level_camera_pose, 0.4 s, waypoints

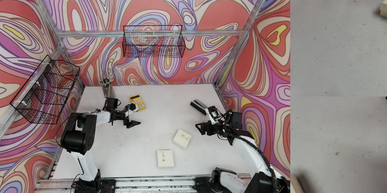R 334 720 409, -35 68 64, 93 17 33, 91. L -57 755 484, 88 43 19, 19 6 -98, 91. Camera 845, -1 75 66, 100 1 0
R584680352465568564593517533091 L486689371588543519519506402091

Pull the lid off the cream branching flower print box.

R576682336444571543577526558091 L502690366590541487486500401091
